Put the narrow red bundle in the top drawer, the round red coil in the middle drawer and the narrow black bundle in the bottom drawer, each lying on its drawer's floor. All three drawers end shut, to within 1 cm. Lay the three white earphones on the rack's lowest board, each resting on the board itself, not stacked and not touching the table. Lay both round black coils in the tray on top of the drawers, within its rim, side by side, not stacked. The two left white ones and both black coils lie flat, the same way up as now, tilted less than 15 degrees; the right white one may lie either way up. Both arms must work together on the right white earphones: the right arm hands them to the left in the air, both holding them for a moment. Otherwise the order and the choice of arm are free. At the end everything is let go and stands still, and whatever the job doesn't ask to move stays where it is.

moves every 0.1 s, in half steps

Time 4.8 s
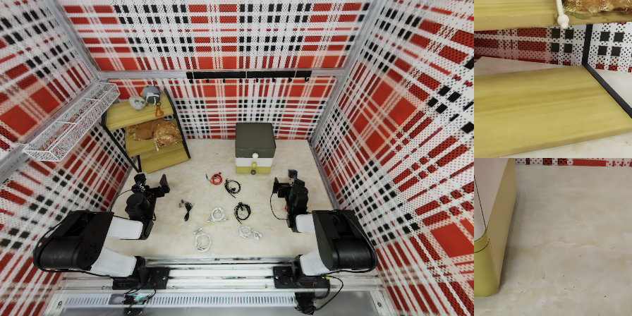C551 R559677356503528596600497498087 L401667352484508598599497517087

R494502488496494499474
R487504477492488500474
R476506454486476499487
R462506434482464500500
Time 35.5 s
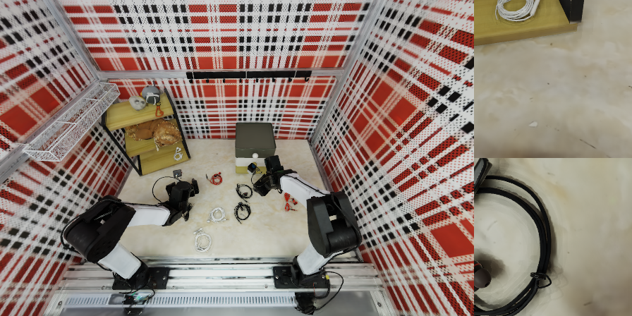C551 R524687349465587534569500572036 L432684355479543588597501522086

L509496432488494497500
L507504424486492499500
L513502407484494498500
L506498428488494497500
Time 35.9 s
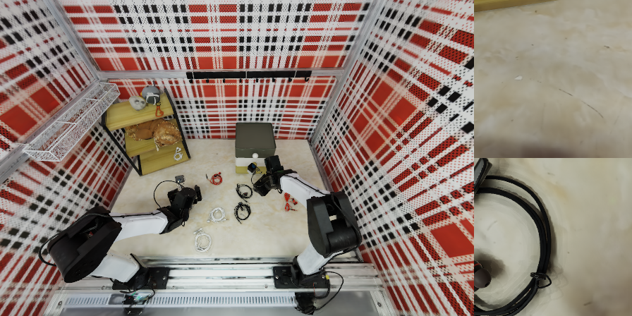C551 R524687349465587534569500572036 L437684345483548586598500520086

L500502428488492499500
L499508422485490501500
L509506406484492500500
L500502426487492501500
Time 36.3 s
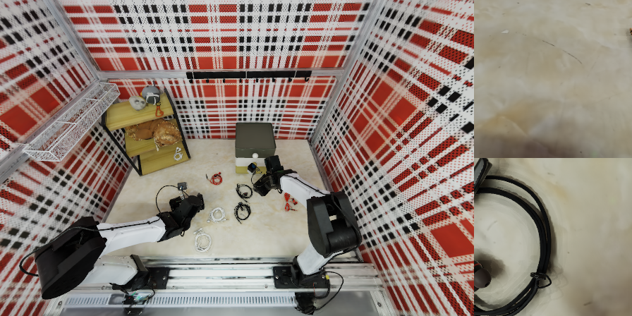C551 R524687349465587534569500572036 L442685334486555583598499518086

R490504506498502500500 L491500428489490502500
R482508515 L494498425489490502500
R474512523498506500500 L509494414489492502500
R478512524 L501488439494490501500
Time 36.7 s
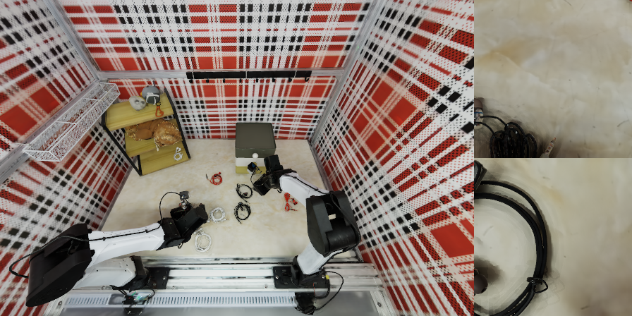C551 R523687350465587534571501571036 L446687322487561578599500515086

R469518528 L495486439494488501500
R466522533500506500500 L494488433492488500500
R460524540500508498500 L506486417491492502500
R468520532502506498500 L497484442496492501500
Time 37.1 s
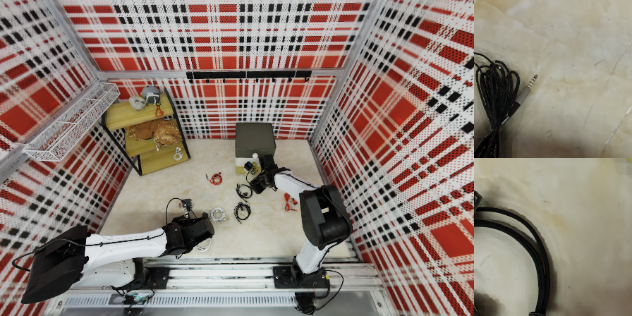C551 R519690353466588534572501569036 L451687312490566574599499515086

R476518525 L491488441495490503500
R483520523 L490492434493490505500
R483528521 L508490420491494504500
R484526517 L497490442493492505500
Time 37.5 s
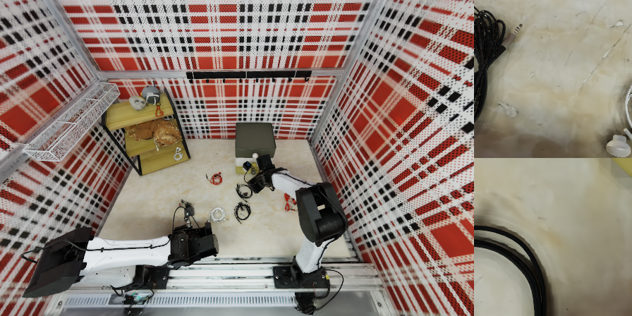C551 R518692355467588535573500568036 L456686302491569571599498514086

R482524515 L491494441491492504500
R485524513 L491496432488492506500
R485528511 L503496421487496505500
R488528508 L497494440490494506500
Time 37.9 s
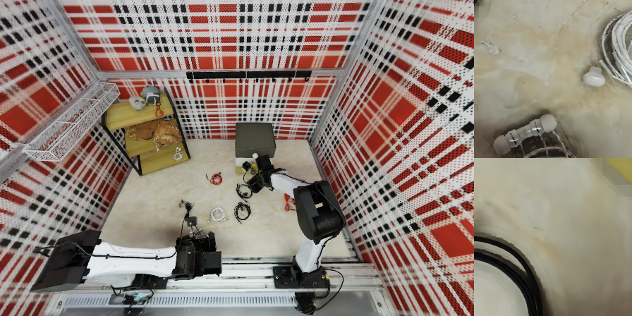C551 R517693357467587536573500568036 L461687291493574567599497513086

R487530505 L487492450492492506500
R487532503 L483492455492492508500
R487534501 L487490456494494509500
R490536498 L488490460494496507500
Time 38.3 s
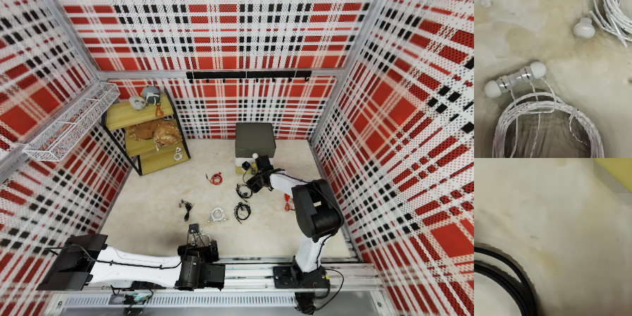C551 R517695358466587537573499568036 L463688284493577563599497514086

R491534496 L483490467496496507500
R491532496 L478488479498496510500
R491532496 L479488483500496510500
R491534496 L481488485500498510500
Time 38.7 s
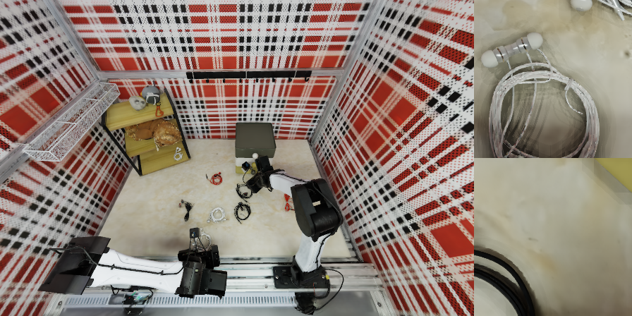C551 R517696358466586537573499568036 L464688280494579561599497514086

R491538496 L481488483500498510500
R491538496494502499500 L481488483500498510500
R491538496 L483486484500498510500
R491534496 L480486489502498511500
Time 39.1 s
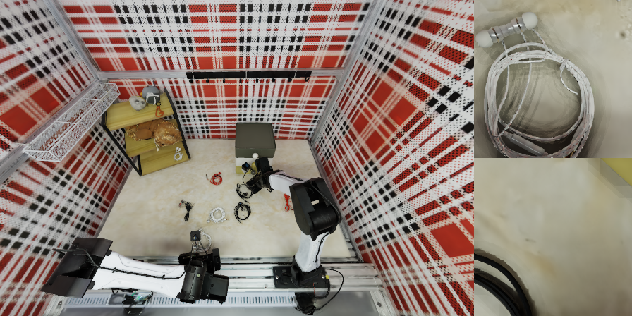C551 R517697358466587537574500567036 L466688277494580559599497514086

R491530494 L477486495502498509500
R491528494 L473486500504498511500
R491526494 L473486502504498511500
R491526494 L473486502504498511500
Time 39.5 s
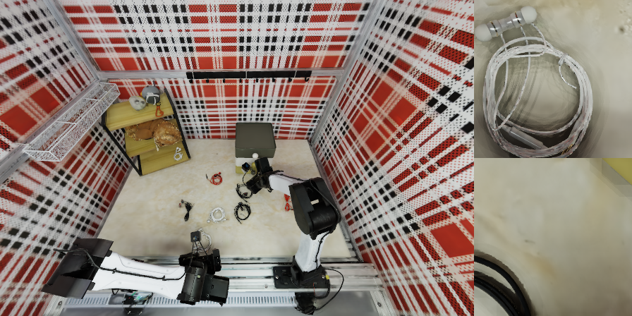C551 R516698358466586537574500567036 L465688277494581559599497515086

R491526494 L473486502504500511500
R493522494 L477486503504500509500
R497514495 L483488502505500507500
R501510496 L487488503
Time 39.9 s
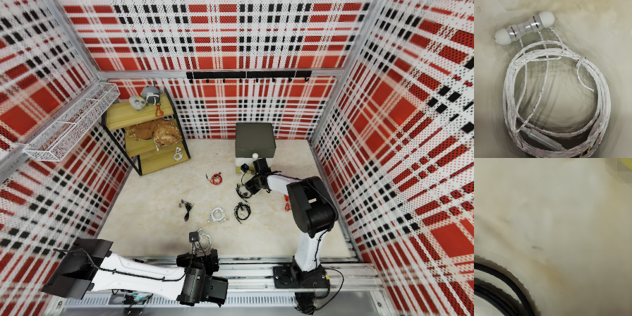C551 R515700358467587537574500567036 L463688276490580560599501515086

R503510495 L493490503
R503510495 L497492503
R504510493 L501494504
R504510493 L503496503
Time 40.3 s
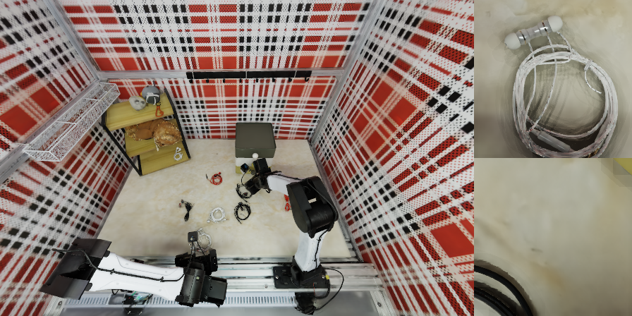C551 R515700358466587537574500567036 L462687276489579560599502515086

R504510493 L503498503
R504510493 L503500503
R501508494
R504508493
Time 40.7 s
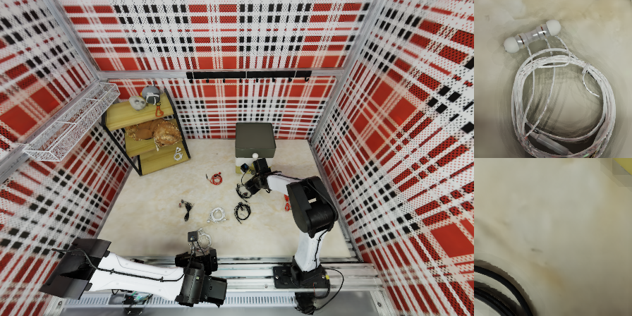C551 R515700358466587537574500567036 L462686277490579561599501515086

R503508495
R504508493497498497464
R504510493497498497464
R504508493497500497485
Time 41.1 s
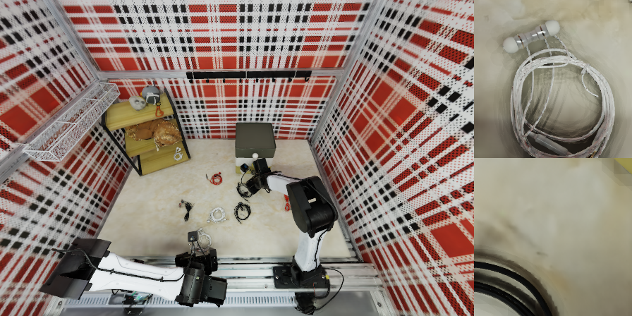C551 R514700358465586537574501568006 L462686277490579561599501515086

R506508493497500497494
R506508493497500497494
R506508493497500497494
R506508493
R506508493
R506508493
R506508493
R506508493 L499510514
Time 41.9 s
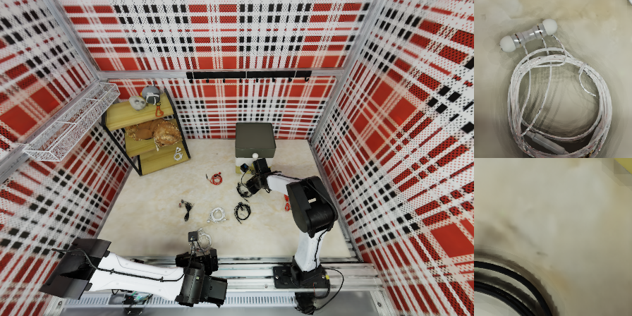C551 R514700358465586537574501568006 L463687277491579561599500515086

R506508493 L498520528
R506508493 L496532544
R506508493 L491538549500500502500
R506508493 L497532540
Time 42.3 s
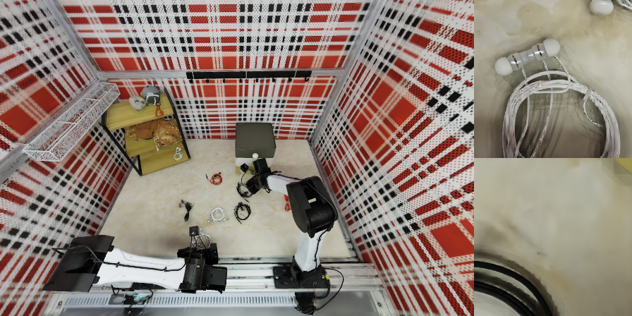C551 R514700358465586537574501568006 L462691283489579560599501517086

R506500493 L502532529
R506494493 L503532521
R506492493 L500530516
R505488495 L497530512
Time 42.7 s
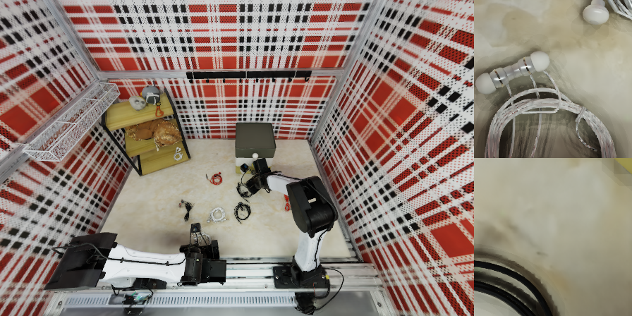C551 R514700358465586537574501568006 L463694286492580560599499516086

R505484497 L496530509
R505480497 L492532506
R505480497 L490532508
R502480498 L490532508
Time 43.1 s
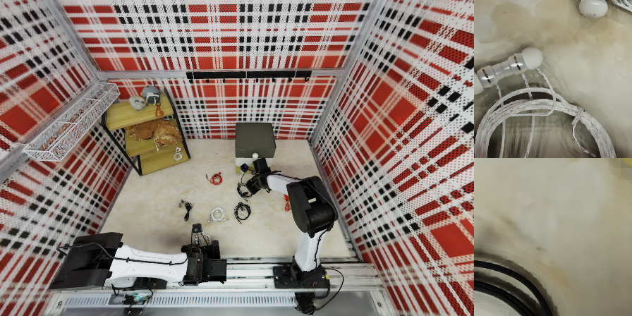C551 R515700358466587536574501567006 L463697286492580560599499515086

R502480498 L490530508
R502480498 L490524506
R502480498 L490518506
R502480498 L488514506
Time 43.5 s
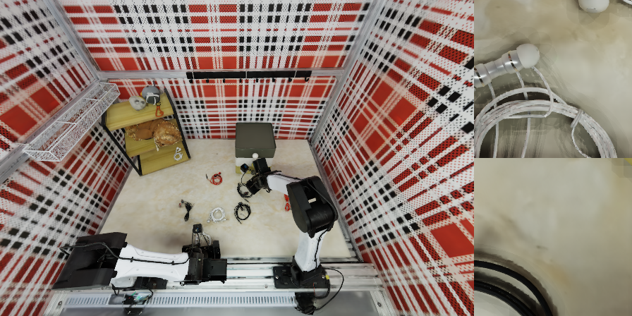C551 R515700358466587535574501567006 L464698286493580560599498515086

R502480500 L487512505501498506500
R500480502 L487512505501498506500
R499480506 L487512505501498506500
R496482507 L487512503501498506500
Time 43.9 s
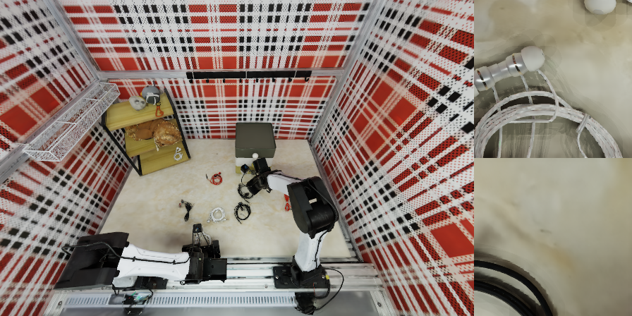C551 R516700356468589533574502567006 L463699287491580560599499515086

R496482509506500501494 L491508502
R495484513508500502494
R495484515507500504494
R492484517507500504494
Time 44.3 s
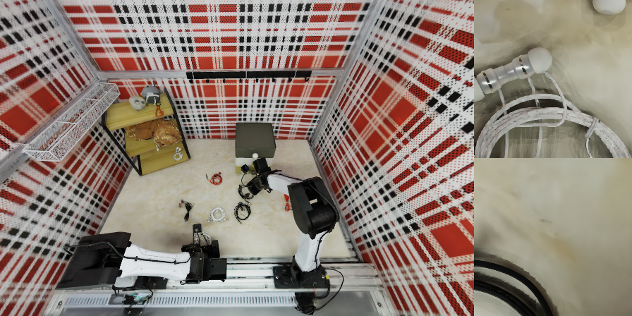C551 R516699355469589532574502567006 L462700287490579560599500516086

R492484517507500504494
R492484517507500504494
R493486515507500504494
R493488511507500504494
R496492509505500503494
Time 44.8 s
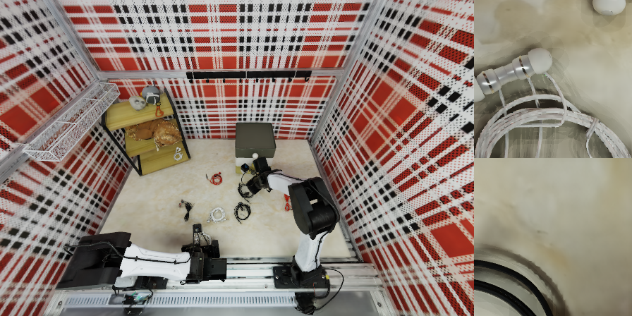C551 R516698357468588535574501567006 L462700287490579560599500516086

R496496507
hold
hold
hold
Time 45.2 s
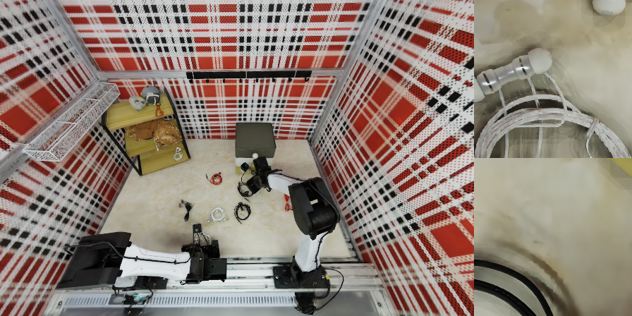C551 R516697358468587536574500567006 L462700287490579560599500516086

R498504498
R498504498
R498504498
R498504498
R498504498
R498504498
R500504498
R500504498 L500500498500500500460
L500500498500500500460
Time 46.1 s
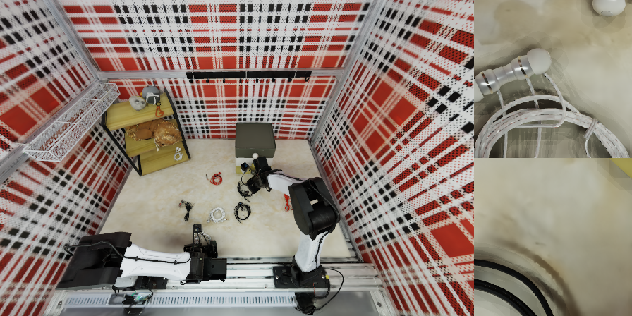C551 R515697358467587536574500567006 L462700287490579561599500516070

R500504498 L498500498498500500460
R500504498 L498500498498500502460
L498500498498500502460
R500504498 L498500498498500502460
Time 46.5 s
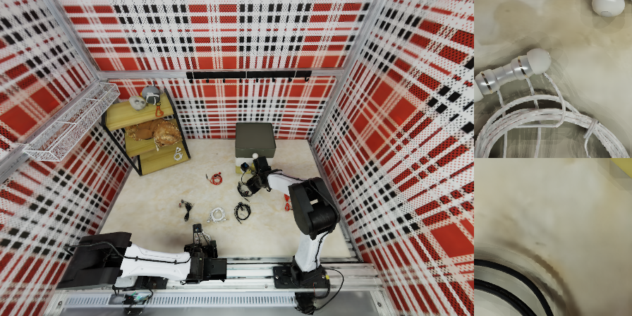C551 R515697358467587536574500567006 L462700287490579561599500516068

L498490498
L498480498
L498480498
L502482498
L510482500
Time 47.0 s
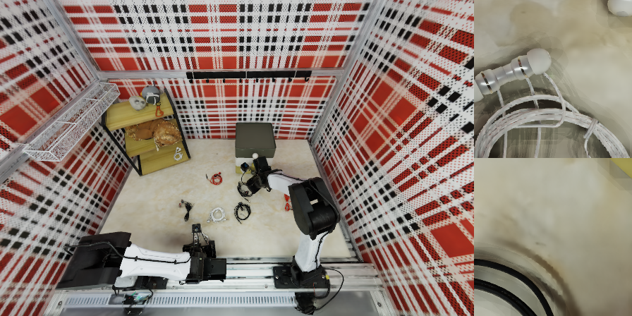C551 R515697358467587536574500567006 L460700287487579560599504516068

L514484501500500492490
L514484501500500492490
L516484500500500492490
L516484502502502492490
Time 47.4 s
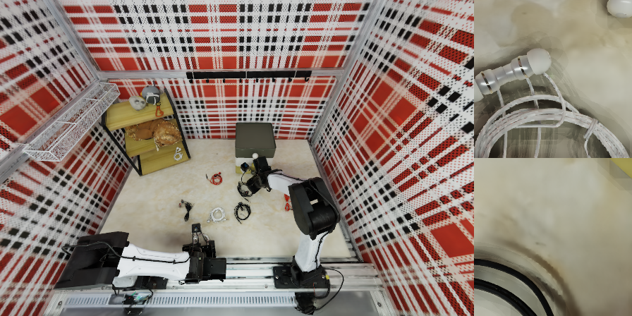C551 R515697358467587536574500567006 L460699287488579560599503516068

L514490501501502494490
L508494502
L506498501
L504498501
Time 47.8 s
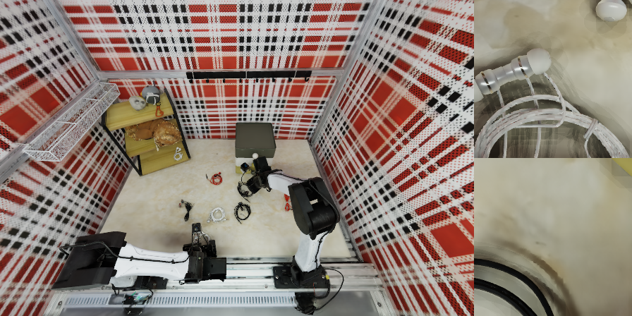C551 R515697358467587536574500567006 L461698287489580560599502516068

L504498501
L504498501
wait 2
R500480498
R500462498
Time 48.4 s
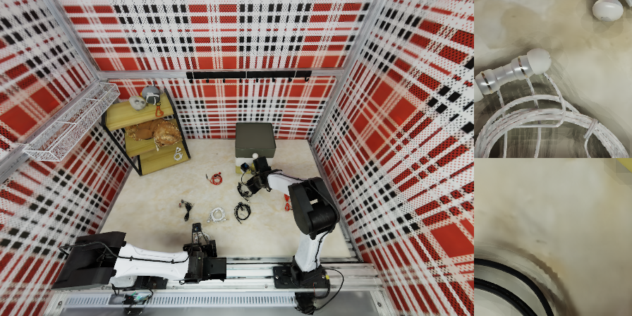C551 R516698357468588535574501567006 L462698287490580560599501515068

R502432500
R501402506505502503495
R501402506507502504495
R503394505511506507495
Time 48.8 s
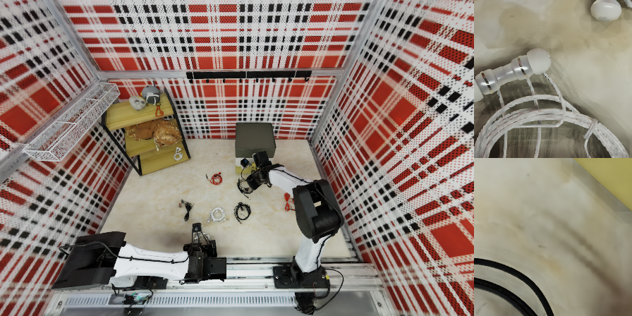C551 R515688358467588536574500567006 L462698287490580560599501515068

R507396504510510508495
R512394503510514508495
R513384507514518511495
R514378509516520512495
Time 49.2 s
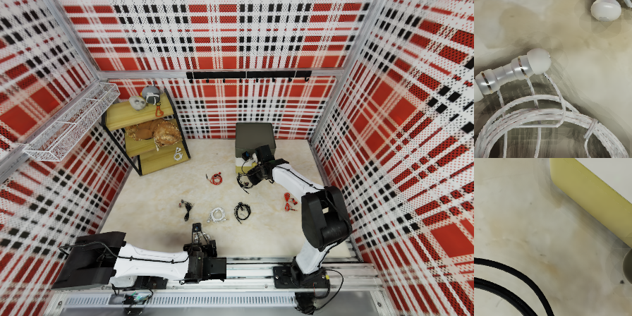C551 R515676359466585541577501564006 L462698287490580560599501515068

R516380510516520512495
R520382513516520510495 L500486502
R522382511518522510495 L498472502
R524384512519522508495 L495462503
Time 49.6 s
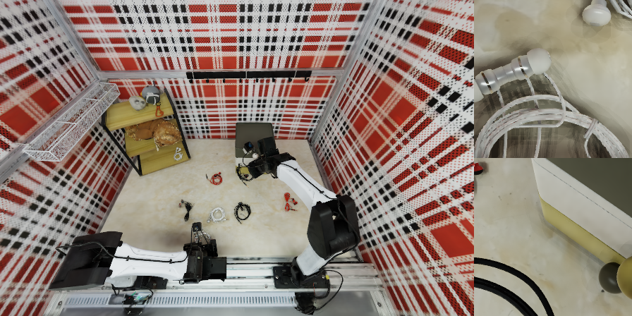C551 R515661360464580548581501558006 L463695287492580560599499515068

R528382512519524508495 L473462521505496505490
R529378517521524509495 L453466537510492508490
R529380517521526509495 L437470552514490511490
R532382522521526509495 L425482559515490514490
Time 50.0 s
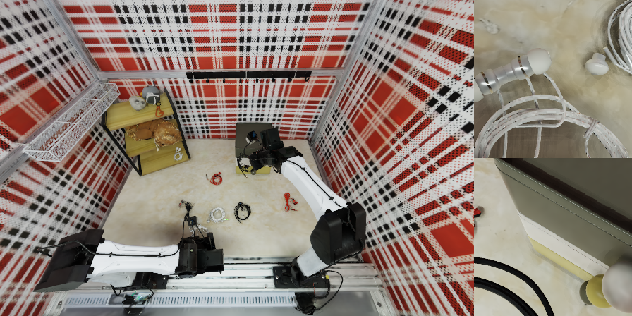C551 R516647363465574557586501551006 L459688293491577563598495520068

R533384526521526509495 L418496564517490516490
R535384528523528509495 L419502568519490517490
R533414520517522506495 L446504547513496513490
R533432534517522506495 L452502549514496509490
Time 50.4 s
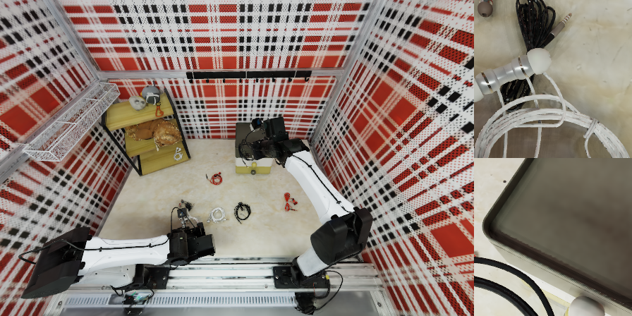C551 R518633368467567566590501544006 L448687302483571568597499526068

R536444549517524506495 L451500555517496508490
R540438568521528507495 L436502566518492510490
R532452558518522504495 L455500547514496509490
R528464568520522504495 L460500550515496507490
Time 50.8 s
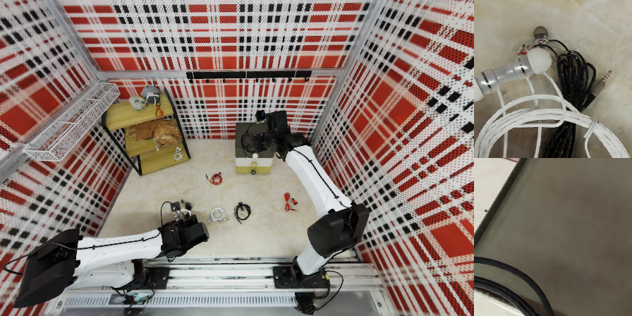C551 R521629375472564572593501536006 L440687310477566571595500531068

R526470577521520505495 L457498556515496507490
R526470596525522506495 L440500566519492508490
R526470577523520505495 L460500549515496507490
R521464579523520505495 L466496552515498507490
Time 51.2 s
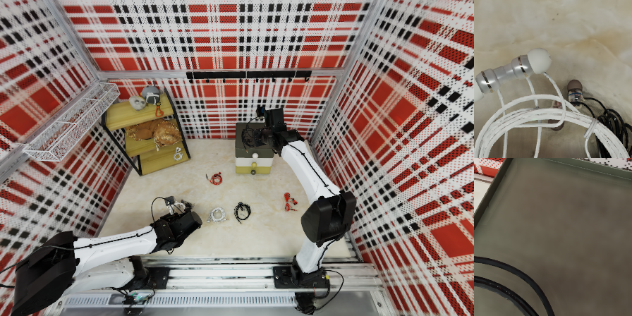C551 R522631385476560576595501530006 L431687318471560574593502536068

R516458584527520506495 L462494559517496506490
R515452600531522507495 L443496569519492506490
R516462575526520504495 L464498551515496505490
R517466569522520503495 L469494555517498506490
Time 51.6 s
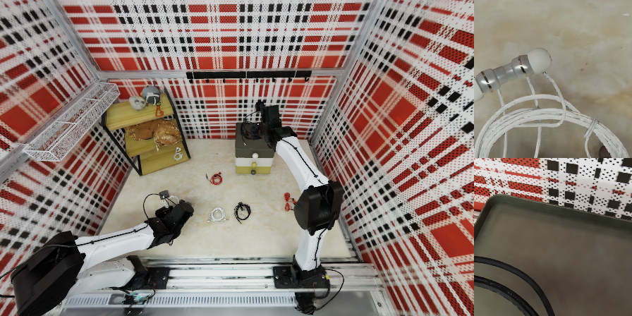C551 R521631397480555581597500524006 L423686326465554576591502541068

R515460569524520503495 L466494562517498506490
R511454580526520504495 L445498570519494508490
R511462560521518505495 L466500552516498504490
R514468546518516504495 L475496556516502502490
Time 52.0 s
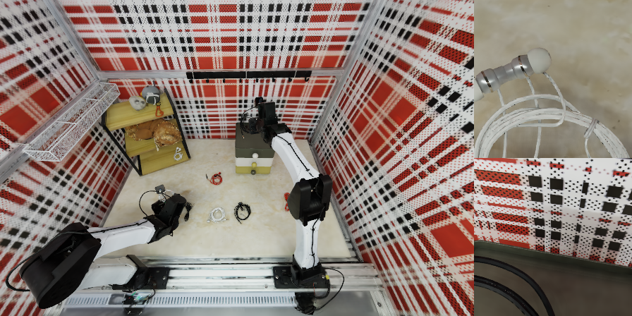C551 R521630406484550585598500518006 L415685335457547577588504547068

R514468536516514504495 L471494563518502500490
R514462540518514502495 L455496572520498502490
R511464531516512502495 L473496555516502502490
R511482523510510502495 L478488561520504500490
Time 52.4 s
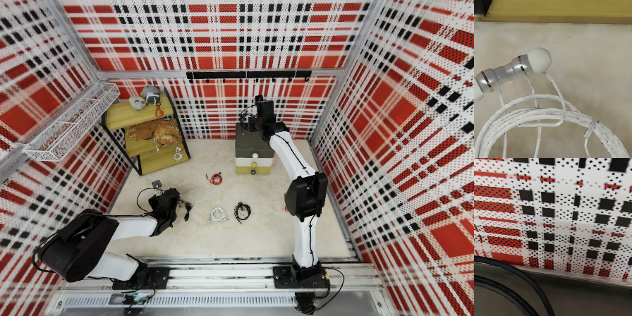C551 R521629410487547587599500515006 L407686342451541577586506551068

R513494517506508501495 L474482570522502501490
R511500517502508500495 L460484579524498501490
R511496515504508501495 L475480566522502501490
R511502513500508500495 L480476561525504499490
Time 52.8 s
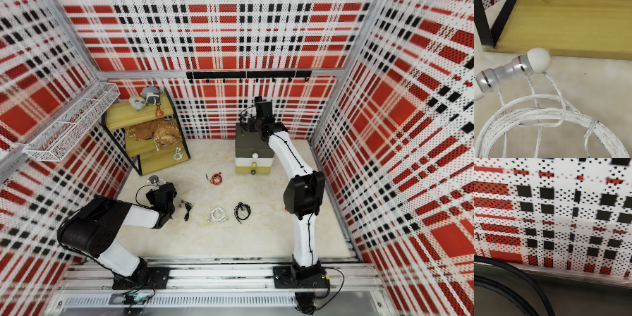C551 R521632412487549586599500515006 L400686350446535576583506556068

R512506509498508500495 L483476556522504501490
R512508511498508500495 L480482555520504500490
R514508511498506500495 L483484547518504500490
R512506509498506500495 L487486540516506500490
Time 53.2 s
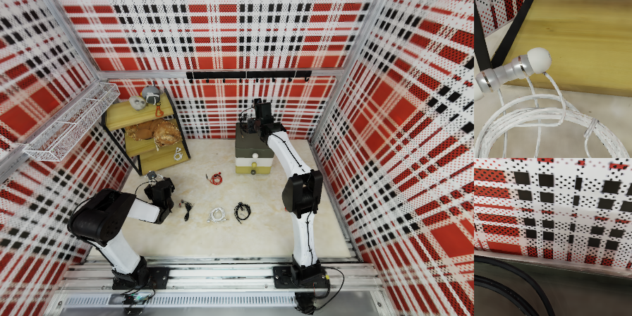C551 R521636412488552585599500515006 L395685356443530577581505558068

R514498509500506500495 L495490534515506499490
R512496509502506500495 L497492530513506499490
R514496509502506500495 L498494526511506498490
R512500509500506500495 L496494526511506498490
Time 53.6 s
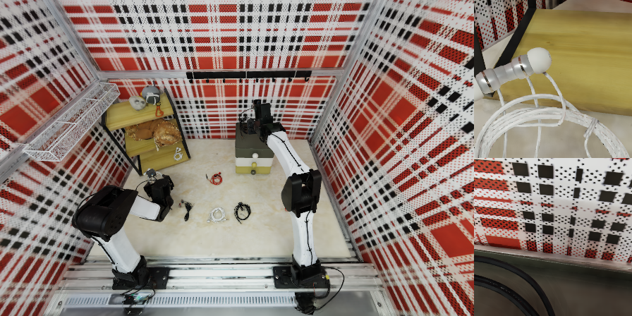C551 R521637412488554583599500515006 L393684359442527577581504559068

R514504511498506500495 L494496525511506498490
R512504511498506500495 L494498525511506498490
R514500509500506500495 L497498522511506498490
R513494507502506500495 L500496518509506498490
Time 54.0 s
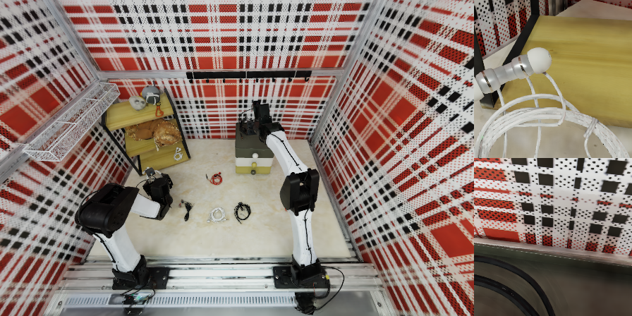C551 R520640413488556582599500514006 L392684361441525577580504560068

R515488507504506501495 L505496515509508498490
R513488507504506501495 L505498513507508497490
R515488507504506501495 L506498512507506497490
R513486507504506501495 L506500512507506497490
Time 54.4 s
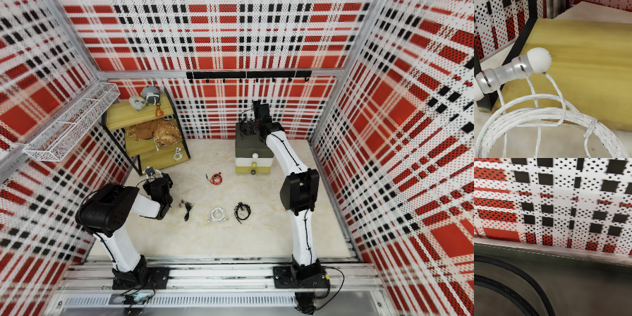C551 R520640413488556582599500514006 L392684362442524578581504559068

R511488507504504501495 L504500509507506497490
R507490504 L503498507505504497490
R507496504 L501496504
R506498501 L502496502
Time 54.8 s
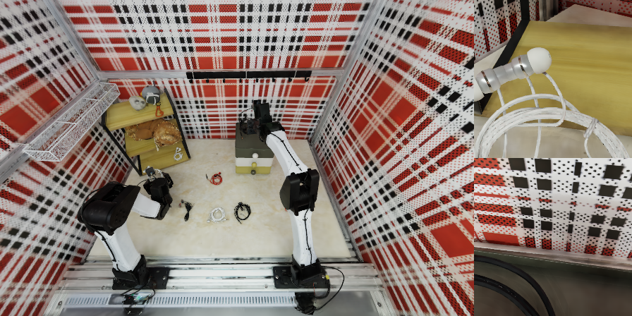C551 R521639413489555583599500513006 L392684363444524580582501557068

R506496501
R503498503
R504498501
hold
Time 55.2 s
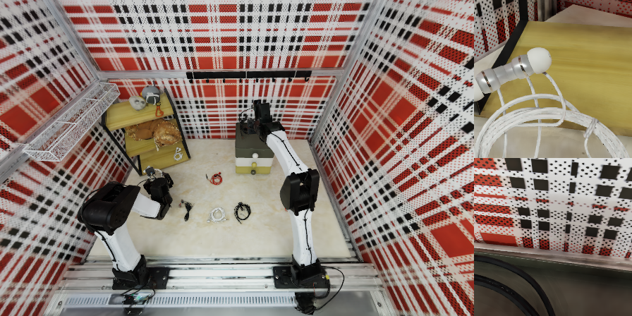C551 R521639413489555583599500513006 L392684363444523580582501557068

hold
hold
hold
hold
